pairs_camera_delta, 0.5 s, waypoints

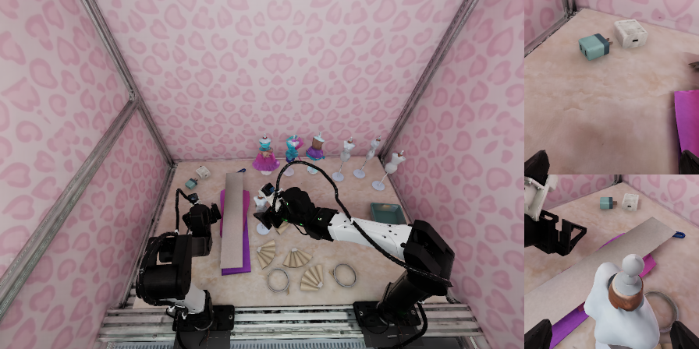R 8 118 798, -69 -8 72, 60 -62 50, 85. L -257 149 933, -27 -34 90, 93 -34 15, 93. Camera 878, -2 -64 -77

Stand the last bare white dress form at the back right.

R: position x=-17 y=-10 z=+16 rotation rx=+0.6 ry=-0.2 rz=+1.2 grip=+1 | L: position x=+0 y=+0 z=+0 rotation rx=+0.0 ry=+0.0 rz=+0.0
